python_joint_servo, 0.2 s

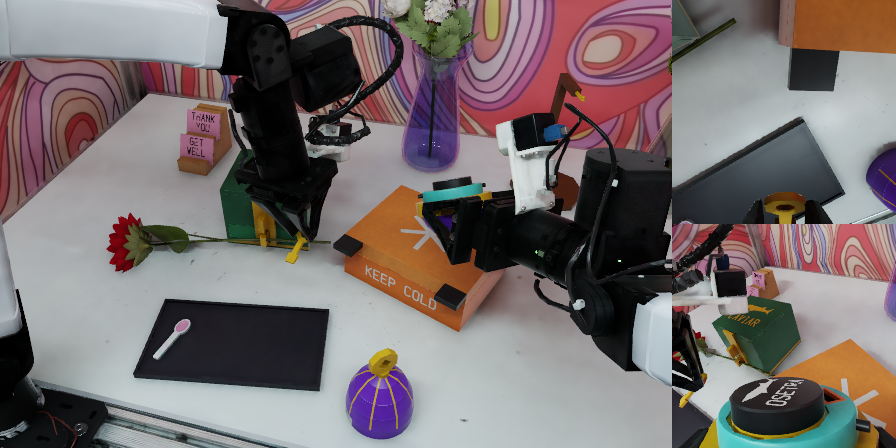R joints 17 49 20 12 -32 5, 262 -136 188, 63 74 -24, 69 -68 -25, 80. L joints -45 101 86 -66 4 -25, 249 44 130, 5 -16 -99, -31 -94 13, 19. Camera -243 -130 566, 74 20 -64, 26 -97 0
right.servo_j([0.297, 0.859, 0.353, 0.204, -0.554, 0.093])
right.gripper.move(0.080)
left.servo_j([-0.784, 1.763, 1.493, -1.154, 0.069, -0.441])
left.gripper.move(0.019)

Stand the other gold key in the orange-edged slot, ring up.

right.servo_j([0.300, 0.864, 0.355, 0.209, -0.554, 0.094])
right.gripper.move(0.040)
left.servo_j([-0.795, 1.708, 1.554, -1.029, 0.048, -0.519])
left.gripper.move(0.000)
